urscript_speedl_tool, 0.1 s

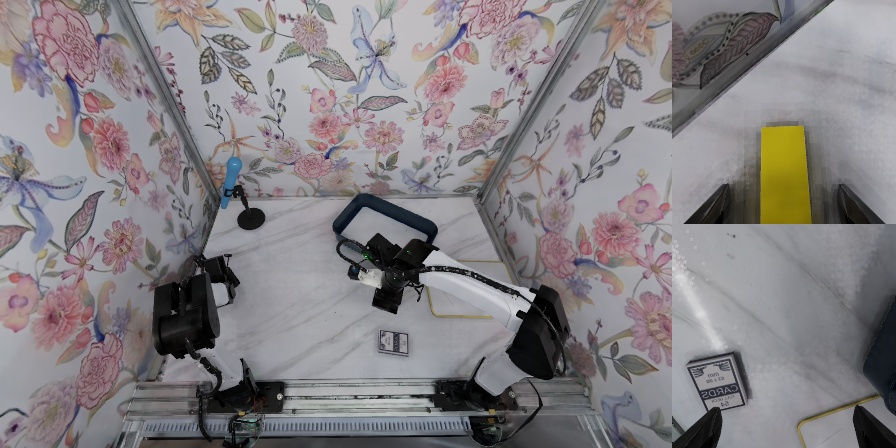R 132 739 360, -7 98 18, 30 -15 94, 85. L -415 872 461, -47 72 51, 73 -1 68, 70. Camera 886, -1 77 64, 100 1 0

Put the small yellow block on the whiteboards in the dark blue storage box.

speedl(in_tool([-0.082, -0.106, 0.051, 0.18, 0.08, -0.14]), a=5) # right
rq_move(12) # right
speedl(in_tool([0.013, -0.002, -0.002, 0.02, 0.05, 0.00]), a=5) # left
rq_move(67) # left
